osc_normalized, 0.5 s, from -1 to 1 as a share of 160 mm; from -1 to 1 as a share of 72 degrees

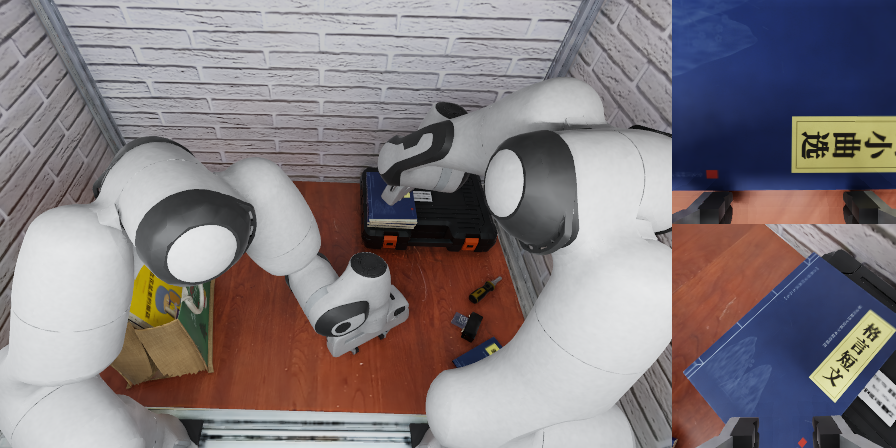R 578 -235 181, 15 15 -98, 71 -70 0, 29. L 236 -137 18, -13 -8 -99, 48 -88 1, 62. Camera -115 -40 891, 63 -1 -78, 1 -100 3

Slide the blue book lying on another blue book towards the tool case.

[0.000, 0.000, 0.000, 0.000, 0.000, 0.000, 0.23, 0.162, 0.089, 0.004, -0.001, 0.001, 0.048, -0.63]
